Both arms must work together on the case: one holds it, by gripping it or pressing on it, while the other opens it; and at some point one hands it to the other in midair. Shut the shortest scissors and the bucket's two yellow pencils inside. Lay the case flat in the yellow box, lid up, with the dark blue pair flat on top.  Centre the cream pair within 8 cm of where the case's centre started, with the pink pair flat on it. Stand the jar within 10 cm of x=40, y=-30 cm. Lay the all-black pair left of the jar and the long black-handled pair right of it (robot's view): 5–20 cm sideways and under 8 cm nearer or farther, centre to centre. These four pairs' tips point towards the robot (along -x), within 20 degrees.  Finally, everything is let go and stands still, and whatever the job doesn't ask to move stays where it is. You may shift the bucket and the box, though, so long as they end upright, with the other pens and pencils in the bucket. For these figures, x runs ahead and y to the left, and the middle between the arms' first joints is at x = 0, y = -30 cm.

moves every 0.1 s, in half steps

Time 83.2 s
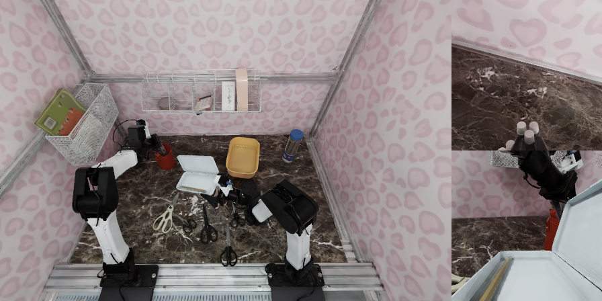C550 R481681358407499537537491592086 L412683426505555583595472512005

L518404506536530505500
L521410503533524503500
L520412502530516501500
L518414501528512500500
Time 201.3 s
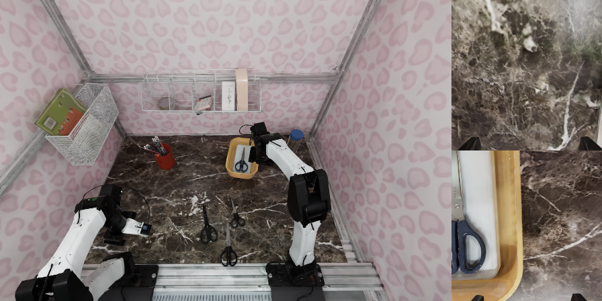C550 R543688393507593537598501478056 L408701314499600499482499402067

L578502522501572498494
L584504523499550497494
L578504522499534497500
L579504523499526497495
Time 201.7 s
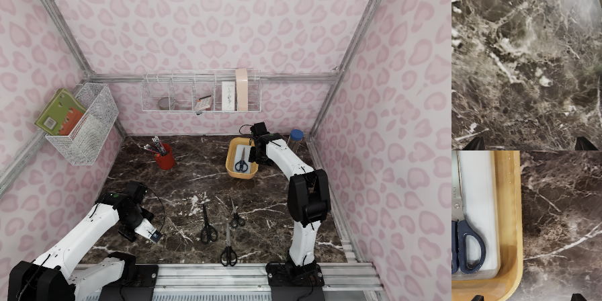C550 R543688393507593537598501478056 L421701318499600500449499414061

L581504524499524497500
L579506523499522497500
L579506523499522497500
L581506524500524496500
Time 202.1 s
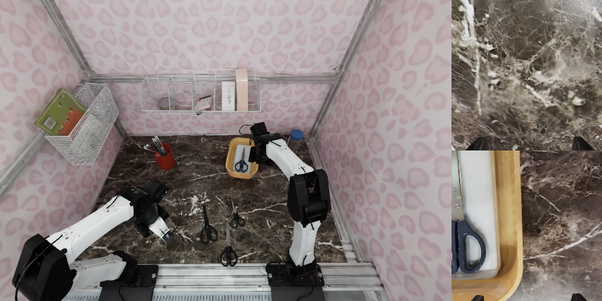C550 R543688393507593537598501478056 L433701321498600499436499423058

L579506523500524496500
L582506522499526497492
L585506521499528497492
L582506522499528497500
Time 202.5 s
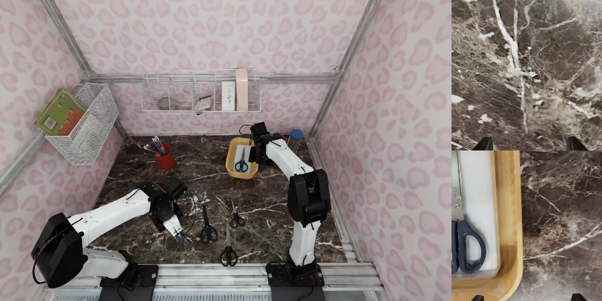C550 R543688393507593537598501478056 L448701325499600501423500437050

L580508521499530497500
L580508521498532499500
L578510517496534500500
L578510517496534500492
